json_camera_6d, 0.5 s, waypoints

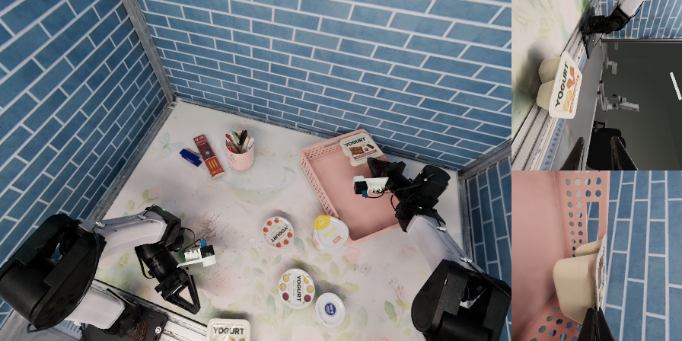R 370 -30 757, -35 -64 68, -14 -68 -72, 2. L -142 315 550, 67 72 -18, 12 -34 -93, 26. Camera 752, 0 -47 -88
{"right": {"position": [0.370, -0.030, 0.757], "rotation": [-0.925, 0.348, -0.153, -0.138, -0.682, -0.719], "gripper": 0.002}, "left": {"position": [-0.142, 0.315, 0.550], "rotation": [0.734, -0.604, 0.312, 0.117, -0.340, -0.933], "gripper": 0.026}}

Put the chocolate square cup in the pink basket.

{"right": {"position": [0.365, -0.011, 0.785], "rotation": [-0.921, 0.345, -0.183, -0.123, -0.700, -0.703], "gripper": 0.000}, "left": {"position": [-0.142, 0.315, 0.550], "rotation": [0.734, -0.604, 0.312, 0.116, -0.341, -0.933], "gripper": 0.026}}
